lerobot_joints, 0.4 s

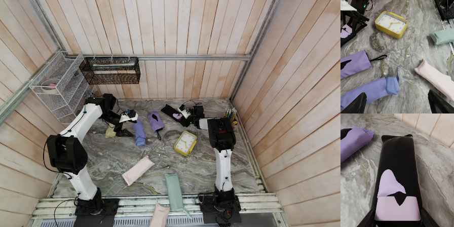R joints 7 130 79 11 -32 -28, 539 -147 24, 57 61 -56, 75 -66 5, 52. L joints -8 106 98 -78 46 83, 337 137 203, -6 -71 -70, -100 6 3, 90. Camera -122 -52 880, 64 -2 -77, -2 -100 0
{"right_j1.pos": 7.4, "right_j2.pos": 130.0, "right_j3.pos": 79.0, "right_j4.pos": 10.9, "right_j5.pos": -31.8, "right_j6.pos": -28.1, "right_grip.pos": 55, "left_j1.pos": -7.7, "left_j2.pos": 106.0, "left_j3.pos": 97.9, "left_j4.pos": -78.1, "left_j5.pos": 45.6, "left_j6.pos": 83.4, "left_grip.pos": 94}

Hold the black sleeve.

{"right_j1.pos": 7.3, "right_j2.pos": 130.3, "right_j3.pos": 79.1, "right_j4.pos": 10.3, "right_j5.pos": -32.2, "right_j6.pos": -28.5, "right_grip.pos": 85, "left_j1.pos": -7.7, "left_j2.pos": 106.0, "left_j3.pos": 97.9, "left_j4.pos": -78.1, "left_j5.pos": 45.6, "left_j6.pos": 83.4, "left_grip.pos": 95}
